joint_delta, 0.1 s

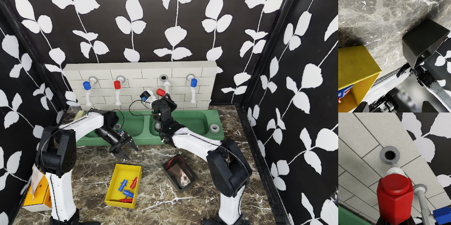R joints 40 104 76 21 44 -48, 480 -67 301, 99 -9 -9, 2 -61 80, 21. L joints -15 117 87 -75 50 -22, 294 94 122, -36 -70 -62, 38 -71 59, 56. Camera -143 -71 889, 67 -1 -74, -1 -100 0

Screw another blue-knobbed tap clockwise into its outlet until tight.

R491526521512467528479 L500500500500500500501
